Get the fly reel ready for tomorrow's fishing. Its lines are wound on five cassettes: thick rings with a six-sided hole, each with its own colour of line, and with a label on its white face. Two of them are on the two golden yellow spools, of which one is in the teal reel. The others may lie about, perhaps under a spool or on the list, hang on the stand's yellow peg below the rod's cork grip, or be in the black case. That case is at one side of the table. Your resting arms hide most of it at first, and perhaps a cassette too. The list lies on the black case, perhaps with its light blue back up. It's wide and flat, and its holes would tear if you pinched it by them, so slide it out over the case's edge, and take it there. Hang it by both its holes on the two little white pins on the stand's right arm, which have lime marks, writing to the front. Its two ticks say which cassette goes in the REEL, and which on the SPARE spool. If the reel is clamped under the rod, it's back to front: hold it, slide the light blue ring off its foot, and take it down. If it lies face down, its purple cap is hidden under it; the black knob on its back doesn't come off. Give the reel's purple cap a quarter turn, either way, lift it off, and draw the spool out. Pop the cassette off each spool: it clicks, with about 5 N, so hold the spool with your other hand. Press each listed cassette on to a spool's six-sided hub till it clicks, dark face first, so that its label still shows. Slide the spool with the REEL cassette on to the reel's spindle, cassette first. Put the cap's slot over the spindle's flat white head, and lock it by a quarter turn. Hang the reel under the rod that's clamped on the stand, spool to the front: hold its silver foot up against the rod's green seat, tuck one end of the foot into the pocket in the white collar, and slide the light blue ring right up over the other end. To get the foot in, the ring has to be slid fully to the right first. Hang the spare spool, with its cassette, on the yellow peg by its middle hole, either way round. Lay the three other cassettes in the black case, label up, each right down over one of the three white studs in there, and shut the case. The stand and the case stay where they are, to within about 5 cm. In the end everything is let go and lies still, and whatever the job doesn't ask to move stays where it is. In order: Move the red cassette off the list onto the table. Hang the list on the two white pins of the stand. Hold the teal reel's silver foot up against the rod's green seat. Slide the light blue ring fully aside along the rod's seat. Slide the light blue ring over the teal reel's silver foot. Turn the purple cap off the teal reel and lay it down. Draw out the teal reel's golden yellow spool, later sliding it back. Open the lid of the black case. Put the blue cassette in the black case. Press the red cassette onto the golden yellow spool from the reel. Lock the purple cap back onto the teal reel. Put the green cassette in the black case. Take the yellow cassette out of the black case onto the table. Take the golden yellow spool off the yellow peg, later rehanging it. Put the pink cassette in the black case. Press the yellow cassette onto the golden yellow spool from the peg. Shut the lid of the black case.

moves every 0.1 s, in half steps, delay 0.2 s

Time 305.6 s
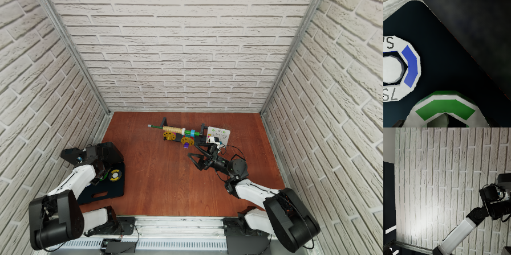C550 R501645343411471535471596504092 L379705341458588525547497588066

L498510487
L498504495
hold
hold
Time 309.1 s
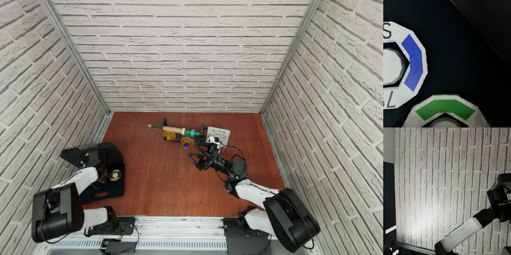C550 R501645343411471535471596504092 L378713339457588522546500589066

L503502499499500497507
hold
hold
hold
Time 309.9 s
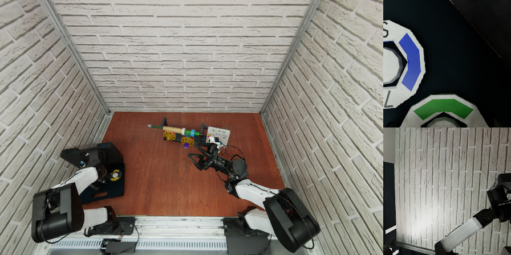C550 R501645343411471535471596504092 L378713339458588522546500589077

L503468483494496499500
L500448488498492499500
L514440496503484502500
L531442499505476503500
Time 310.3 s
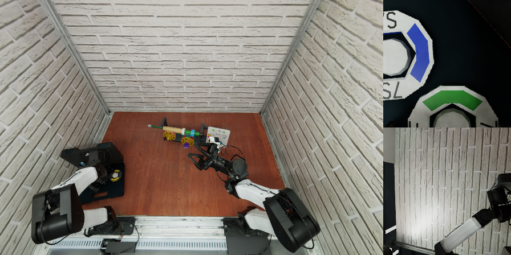C550 R501645343411471535471596504092 L379711336459590518546503589077

L555460501505474503500
L569470500504474505500
L567478499504474505500
L556482499503474504500
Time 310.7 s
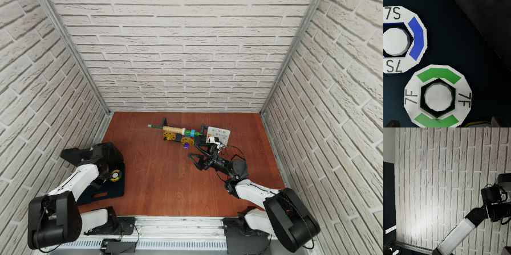C550 R501645343411471535471596504092 L388705338459589518541500591077

L540484498502474505500
L521484496503478506500
L516484495503484506500
L514484496502486508500
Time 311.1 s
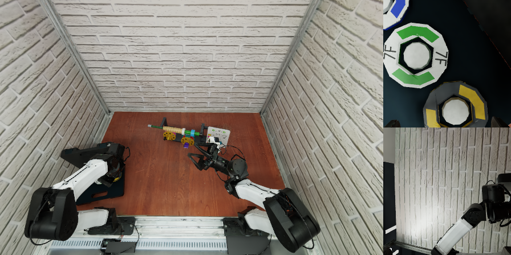C550 R501645343411471535471596504092 L397704340459590516535499594077

L517484503501490507500
L514484503501492507500
L511486501502492505500
L510486499501492507500
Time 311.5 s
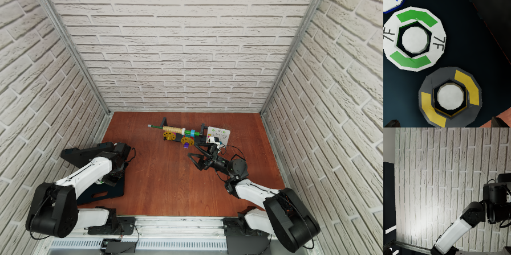C550 R501645343411471535471596504092 L401704340458590515531499595077

L512486500501494507500
L511486501501494507500
L504486500501494507500
L498486499501496507500
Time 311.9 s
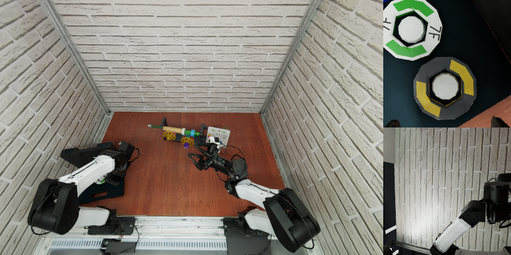C550 R501645343411471535471596504092 L404704340458590514530499595077

L494488499501496507500
L494488499501498507500
L494488499501498507500
L494488499501498507500
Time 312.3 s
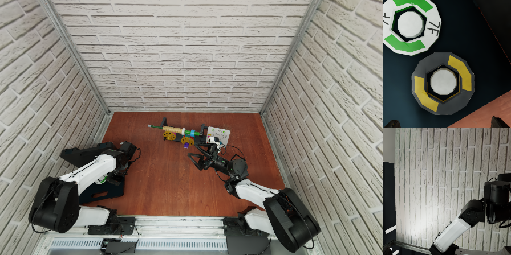C550 R501645343411471535471596504092 L405704340458590514528499596077

L494488499501498507500
L496492500
L497496498
hold
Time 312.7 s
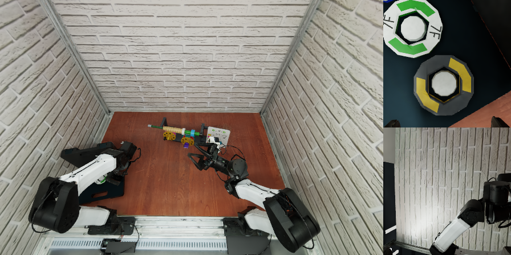C550 R501645343411471535471596504092 L404702340455588514528499596077

hold
hold
hold
L495508509503502499500
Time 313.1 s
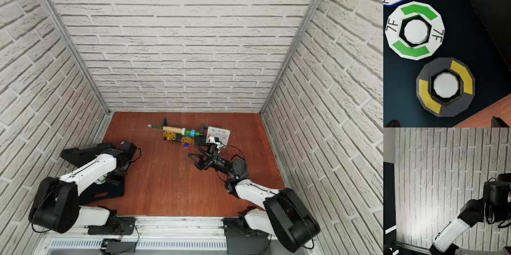C550 R501645343411471535471596504092 L404702340454588514527499596077

L487514518507502499500
L477526521509502500500
L469536515508500502500
L473534508
L478530506
L483528506
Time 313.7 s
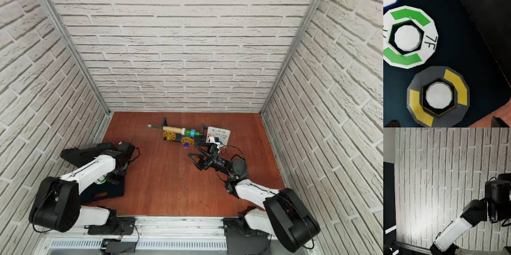C550 R501645343411471535471596504092 L401705342454587516526496596077

L486524501500502500500
L484526500
L486524501
L487524499
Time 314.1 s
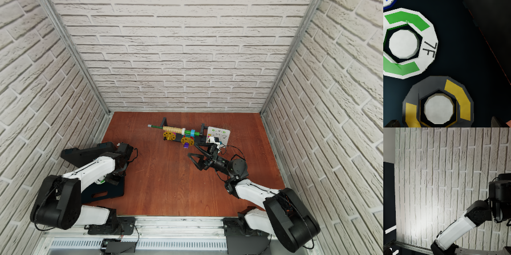C550 R501645343411471535471596504092 L399708343454587518527495596077

L489524496
L488524493496502500500
L487528490
L488528489
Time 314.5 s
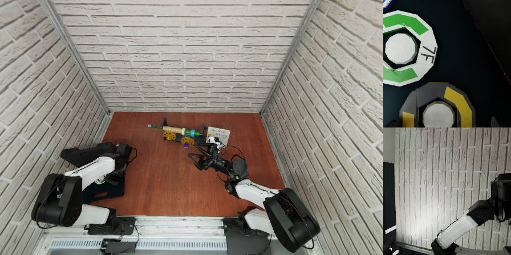C550 R501645343411471535471596504092 L398709343453587517527495596077

L492528489
L495528488496498495500
L498528487496498495500
L500528488497498494500
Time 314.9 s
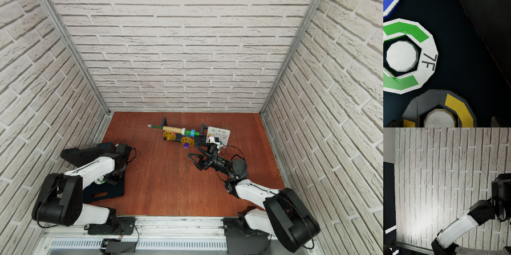C550 R501645343411471535471596504092 L396709343451586517527496596077

L500526488495498493500
L500526488495498493500
L500526488495498493500
L500526488495498493500
L500526488497498494500
L500526488495498493500
L500526488495498493500
L500526488495498493500
L500526488495498493500
L500526488495498493494
L500526488495498493494
L500526491497498494488
L502526492498500492488
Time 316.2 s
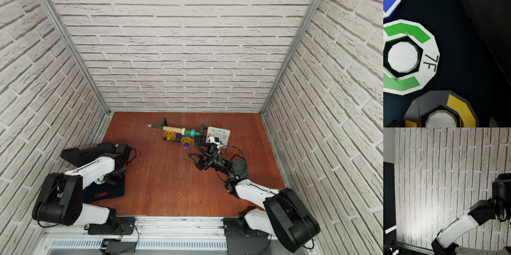C550 R501645343411471535471596504092 L396709343451586516527497596072

L503526495499500493488
L505524498500500491488
L507524499501500489488
L508524502502500488488
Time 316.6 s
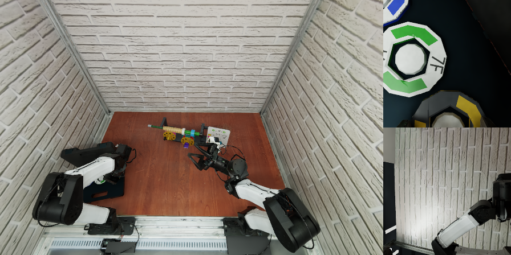C550 R501645343411471535471596504092 L395709342449585514527500596054

L510526503502500488488
L511524501502500488488
L512524502502500488488
L514524503502500488488
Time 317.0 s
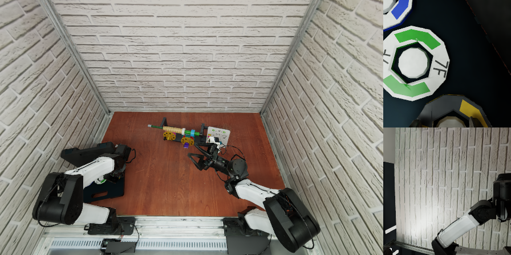C550 R501645343411471535471596504092 L394710341448584514527501596037

L517524507503500486488
L517524507503502486488
L517524507503502486488
L519524506504502484490
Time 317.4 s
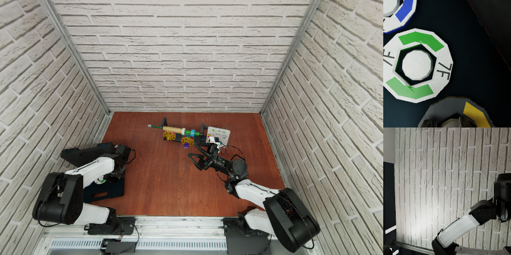C550 R501645343411471535471596504092 L393709341447584513526501596019

L519524506504502484492
L514520503502500488494
L515520506503500486495
L517520510505500487500
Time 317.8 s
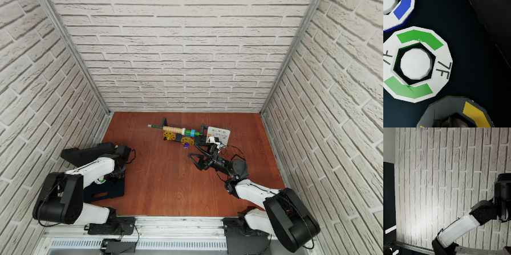C550 R501645343411471535471596504092 L394710341448584513526501596002

L519520511506502485500
L519520511506502485500
L519518511506502485500
L519520511506502485500
L519520511506502485500
L519518511506502485500
L519520511506502485500
L519520511506502485500
L519520511506502485500
L519518511506502485500
L519518511506502485500
L518514505503502486500
L514508499502502485500
L515496497499500486500
L517486494497500485500
L524478502499502486500
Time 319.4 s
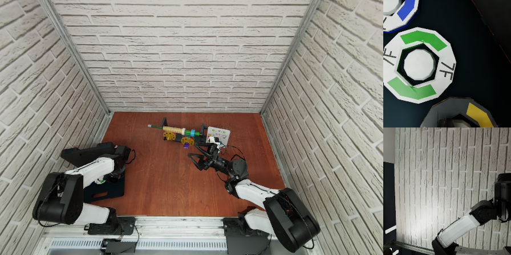C550 R501645343411471535471596504092 L393710340448585513526501597000

L531470510501502487500
L520470509501502494500
L510474506
L504480497
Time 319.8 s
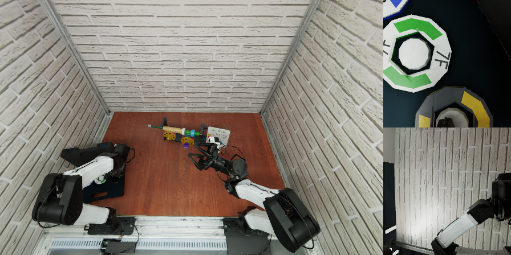C550 R501645343411471535471596504092 L397709342455588513526500596000

L502482497
L501482498
L500482500
L499482502
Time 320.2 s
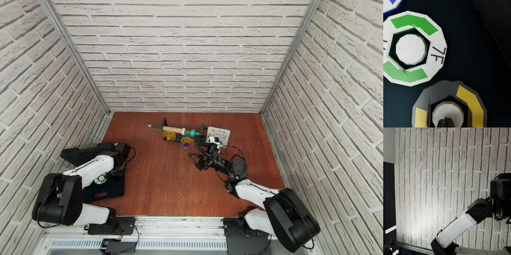C550 R501645343411471535471596504092 L397708341455589512526501596000

L498486503
L499492502
hold
L497498501499500502540
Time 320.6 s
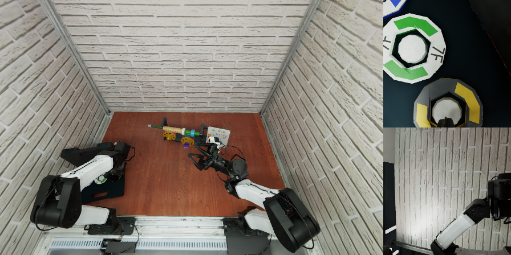C550 R501645343411471535471596504092 L398706342455589513526499596000

L496498503502500501540
L496500503502500501540
L497500501502500501538
L497500501502500501530
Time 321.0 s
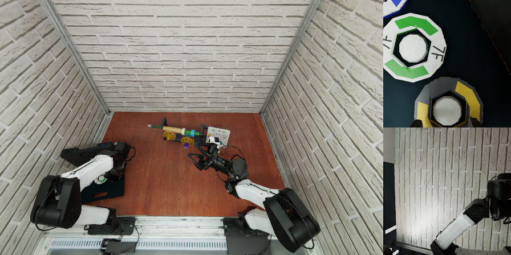C550 R501645343411471535471596504092 L398706341455589513526499596047

L497500501500500500512
hold
hold
hold
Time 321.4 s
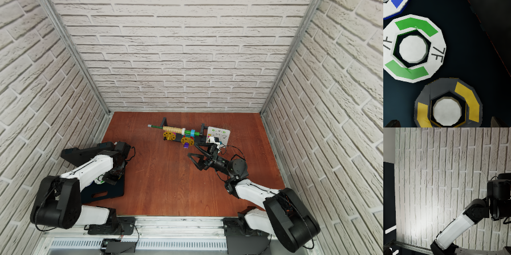C550 R501645343411471535471596504092 L398706342455588513526499596076

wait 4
L498504503
L499506506502502501500
L495510509
L492516507500502500500
L487520502
L486526497
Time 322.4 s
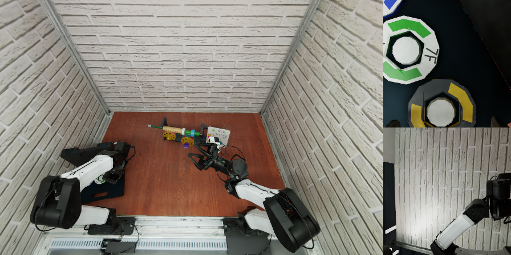C550 R501645343411471535471596504092 L398706344455588516528496596076

L491530492
L493530492
L495530493
L496530491
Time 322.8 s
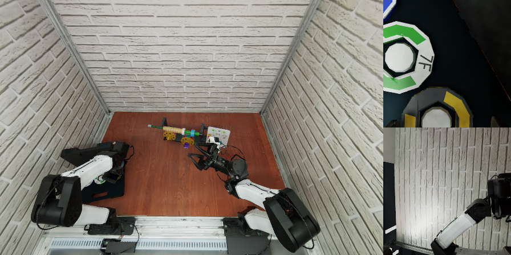C550 R501645343411471535471596504092 L396708344455588517528496596076

L495530488
L494530485493500501500
L496530482491498500500
L498530483492498498500
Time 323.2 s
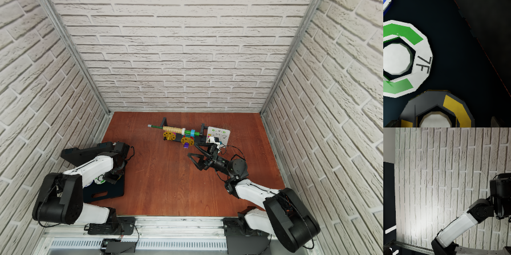C550 R501645343411471535471596504092 L396709345454587517529497596076

L499530481492498498500
L501530482493498496500
L501530482491498495500
L504530481491498495500
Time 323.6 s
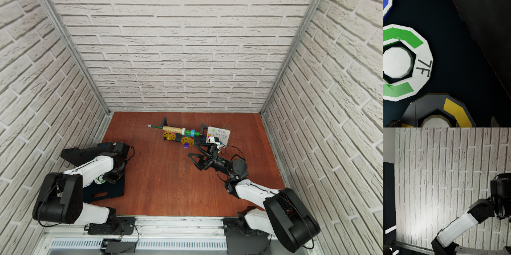C550 R501645343411471535471596504092 L395709345453587517529497596076

L504530481491498495500
L504530481491498495500
L504530481491498495500
L504530481491498495500
L504530481491498495500
L504530481491498495500
L504530481491498495500
L503526479490498494500
L503522474490498494500
L502512476490498494500
L503504479491498495500
L502504480492498493500
L504506481492498493500
L503504486496498495500
L503504490496498495500
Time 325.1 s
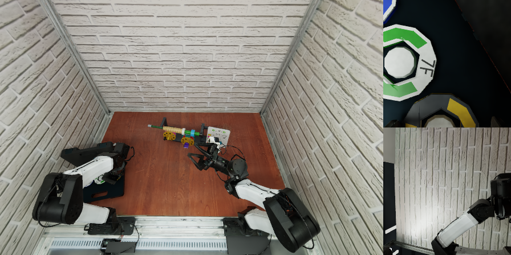C550 R501645343411471535471596504092 L395709344453587516529498596076

L503504490
L502504492
L502502492
L500502496
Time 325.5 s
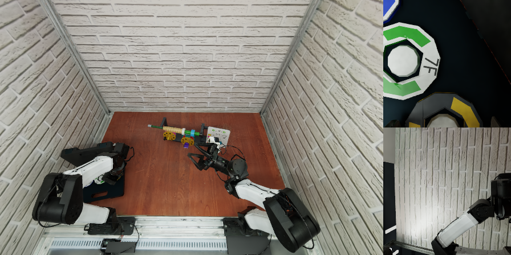C550 R501645343411471535471596504092 L395710343454588514529499596076

hold
hold
hold
hold
